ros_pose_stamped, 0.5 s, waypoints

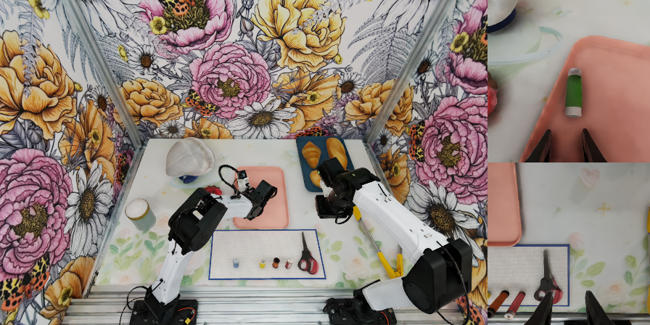R 260 -219 150, 17 0 -99, -1 -100 0, 33. L 431 64 18, 74 26 -62, 32 -95 -2, 30. Camera -131 53 886, 65 0 -76, 0 -100 -1
right_pose: {position: {x: 0.2605, y: -0.2190, z: 0.1497}, orientation: {x: -0.996, y: 0.003, z: -0.086, w: 0.000}}
right_gripper: {position: 0.0331}
left_pose: {position: {x: 0.4314, y: 0.0641, z: 0.0180}, orientation: {x: -0.889, y: -0.142, z: -0.428, w: 0.079}}
left_gripper: {position: 0.0305}

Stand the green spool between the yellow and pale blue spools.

right_pose: {position: {x: 0.2606, y: -0.2192, z: 0.1499}, orientation: {x: -0.996, y: 0.002, z: -0.086, w: 0.000}}
right_gripper: {position: 0.0336}
left_pose: {position: {x: 0.4529, y: 0.0644, z: 0.0204}, orientation: {x: -0.891, y: -0.125, z: -0.433, w: 0.060}}
left_gripper: {position: 0.0310}
